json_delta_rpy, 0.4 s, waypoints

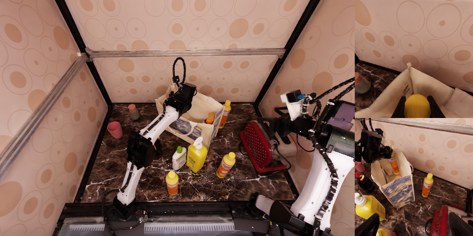R 254 -296 433, 80 45 -41, 49 -87 0, 95. L 554 66 290, 90 28 -33, 31 -95 5, 30. Camera -129 60 881, 64 -1 -77, -1 -100 0

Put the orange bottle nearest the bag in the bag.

{"right": {"position": {"x": -0.4, "y": 0.5, "z": 0.0}, "rotation": {"roll": 0.0, "pitch": 0.1, "yaw": -0.2}}, "left": {"position": {"x": 13.0, "y": 8.7, "z": -37.9}, "rotation": {"roll": 1.3, "pitch": 1.0, "yaw": 2.9}, "grip": 0.00}}
